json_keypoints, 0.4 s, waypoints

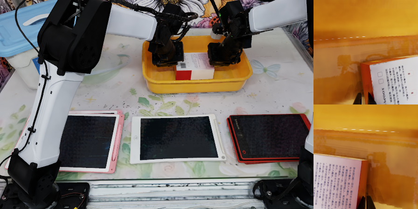R 453 -165 31, 42 21 -89, 14 -98 -17, 4. L 458 -20 37, 48 -26 -84, -12 -96 24, 8. Camera -196 42 547, 67 0 -75, -1 -100 -1
{"right": {"points": [403.3, -189.6, 136.8, 451.5, -152.6, 32.6, 454.8, -176.4, 28.5]}, "left": {"points": [400.3, 11.7, 137.2, 456.3, -33.6, 40.2, 459.6, -6.2, 33.4]}}

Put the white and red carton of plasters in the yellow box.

{"right": {"points": [404.5, -179.1, 126.8, 452.1, -131.6, 26.6, 456.5, -155.1, 20.6]}, "left": {"points": [394.9, -2.1, 126.7, 450.5, -55.0, 33.5, 455.1, -28.4, 25.3]}}
